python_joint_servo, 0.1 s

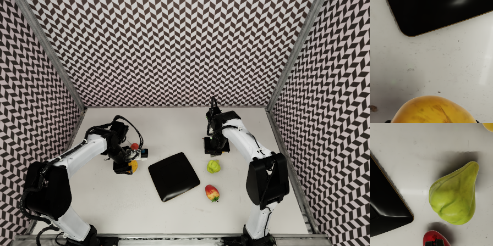R joints 17 105 91 -73 -7 17, 332 -177 127, 1 11 -99, 0 -99 -11, 0. L joints -15 96 71 -59 12 65, 298 190 84, 1 -23 -97, -99 -15 2, 59. Camera -112 -58 886, 64 0 -77, 0 -100 0
right.servo_j([0.305, 1.830, 1.596, -1.275, -0.120, 0.299])
right.gripper.move(0.000)
left.servo_j([-0.258, 1.682, 1.236, -1.033, 0.202, 1.141])
left.gripper.move(0.059)

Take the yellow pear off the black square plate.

right.servo_j([0.401, 1.915, 1.708, -1.321, -0.068, 0.212])
left.servo_j([-0.193, 1.695, 1.099, -0.887, 0.225, 1.241])
left.gripper.move(0.019)
